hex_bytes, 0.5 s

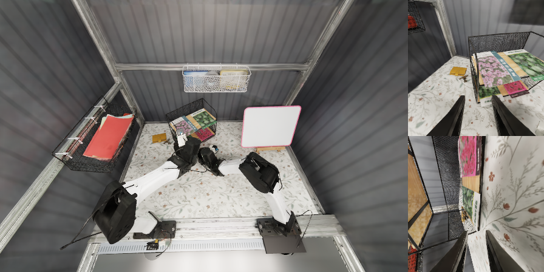R -53 747 473, -52 43 74, 26 90 -34, 29. L -131 580 440, -37 32 87, 92 0 39, 44. Camera 797, 0 78 63, 100 1 0

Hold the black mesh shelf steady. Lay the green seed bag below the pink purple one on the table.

7CC817A2E8177CF7F8ADD8C481BA4F8057FC800FFF
